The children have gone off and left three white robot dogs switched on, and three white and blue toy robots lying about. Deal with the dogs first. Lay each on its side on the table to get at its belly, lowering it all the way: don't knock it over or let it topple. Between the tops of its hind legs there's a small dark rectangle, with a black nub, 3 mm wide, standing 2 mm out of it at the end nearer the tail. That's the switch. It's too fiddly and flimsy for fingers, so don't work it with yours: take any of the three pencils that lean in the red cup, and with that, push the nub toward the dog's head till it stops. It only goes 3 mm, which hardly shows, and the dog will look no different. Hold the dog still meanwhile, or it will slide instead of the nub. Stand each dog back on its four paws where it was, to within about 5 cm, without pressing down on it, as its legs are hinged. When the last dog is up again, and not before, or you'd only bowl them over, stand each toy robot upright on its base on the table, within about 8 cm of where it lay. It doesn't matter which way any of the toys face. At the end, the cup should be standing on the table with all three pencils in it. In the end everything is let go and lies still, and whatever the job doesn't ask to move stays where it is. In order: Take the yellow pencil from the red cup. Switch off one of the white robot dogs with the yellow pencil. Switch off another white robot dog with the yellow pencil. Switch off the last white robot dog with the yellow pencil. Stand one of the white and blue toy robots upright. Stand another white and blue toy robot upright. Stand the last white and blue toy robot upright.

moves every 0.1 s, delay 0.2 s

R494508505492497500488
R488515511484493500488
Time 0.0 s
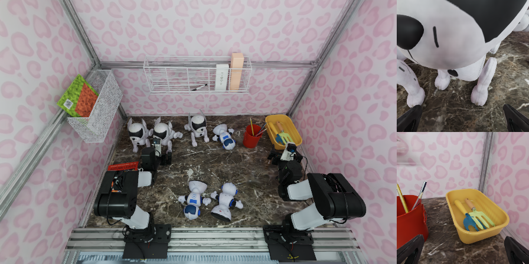C552 R608688367528509596596497473097 L446706376507551586599503490096

R485517515481491500494
R482516516480490500500
R477512518479488500473
R473504522478485500473
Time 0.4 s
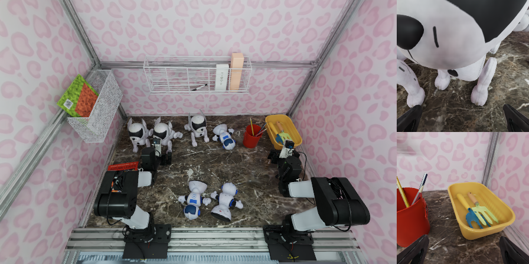C552 R606691371523522595597494477086 L446706376507551586599503490096

R471492524480483500460
R471489523480483499473
R471494518478482499479
R471497515476482499492
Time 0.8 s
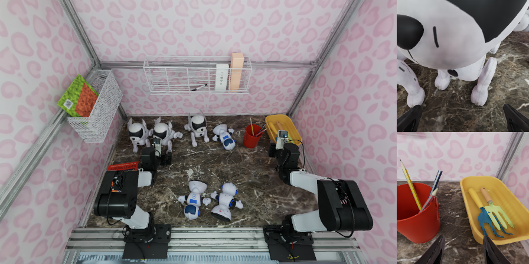C552 R599687381510540591599491493032 L446706376507551586599503490096

R472500514475482499500
R472505513474481499500
R473508511473481500500
R473507510473482500500
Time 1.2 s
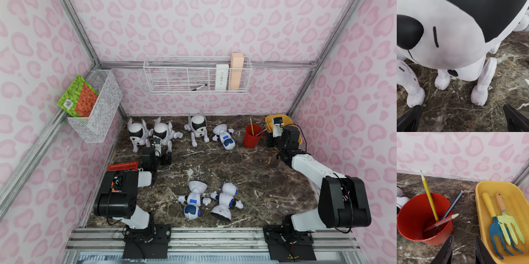C552 R593682389497556583599491510026 L446706376507551586599503490096

R474506510473482500500
R474505508474483500500
R474507506473483500500
R474509502472483499500
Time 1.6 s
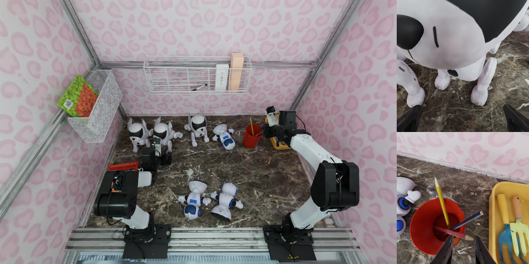C552 R588680398487573568597494525026 L446706376507551586599503490096

R477508501477486499500
R481507498483490500500
R485506495488493500500
R487503498492494501500
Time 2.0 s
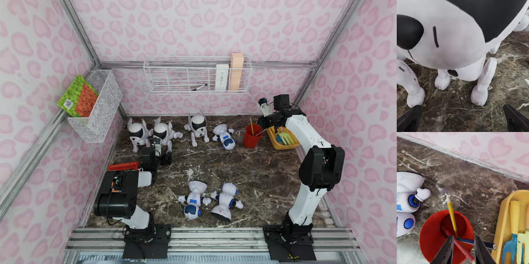C552 R583680403482583553593497536026 L446706376507551586599503490096

R488500501495495501500
R489499503496495501500
R489499504496495501500
R489499505497496501500
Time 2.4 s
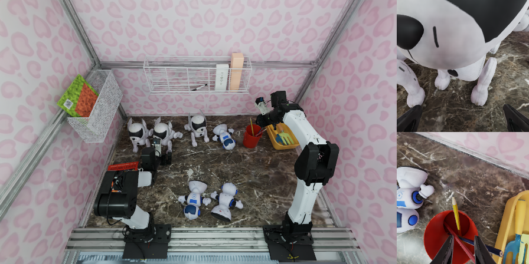C552 R582680404481585549592499538026 L446706376507551586599503490096

R488500504497496501500
R489501501497496502500
R491501499498496502500
R492501498498497502500
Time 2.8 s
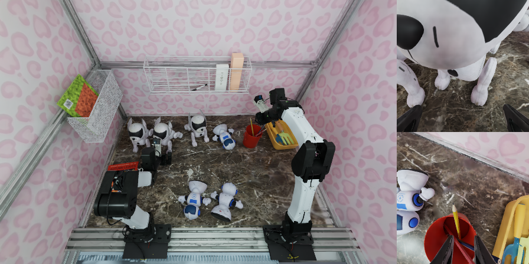C552 R581679407481586548592499540026 L446706376507551586599503490096

R493501498498497501500
R493501498498497501500
R493501499499497502500
R493501499
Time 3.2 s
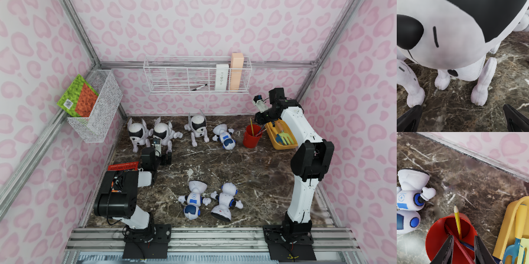C552 R581679406480586547592499540026 L446706376507551586599503490096

R495501499
R497501499
hold
hold
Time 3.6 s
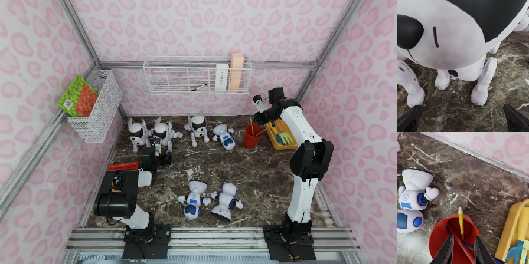C552 R579680406478586546591501542026 L446706376507551586599503490096

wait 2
R496509506500499499500
R492516511
R492517512500498499500
R493517512
R496512512
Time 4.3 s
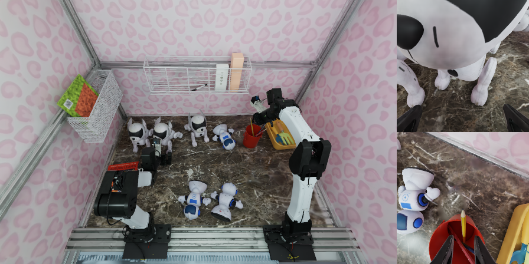C552 R577684407477587543590502544026 L446706376507551586599503490096

R498505512504500500500
R498505512504501500500
R498507511503501500500
R498509510
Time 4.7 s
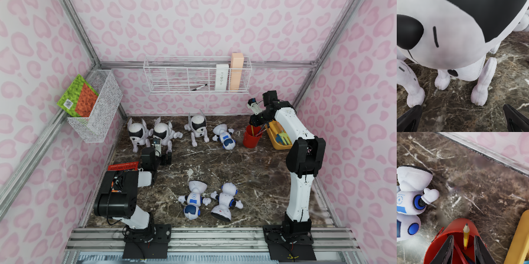C552 R576687410477587543589502545026 L446706376507551586599503490096

R498510508
R499507507
R499506507
R499507507
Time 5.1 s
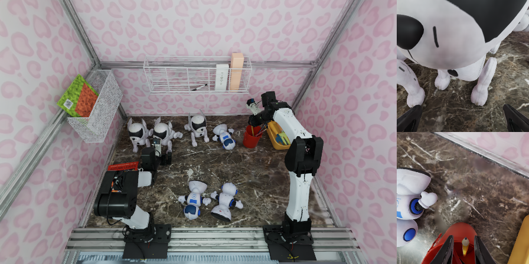C552 R575690411476587544589502545026 L446706376507551586599503490096

R499506506
R500504505
R501502504
R501501504
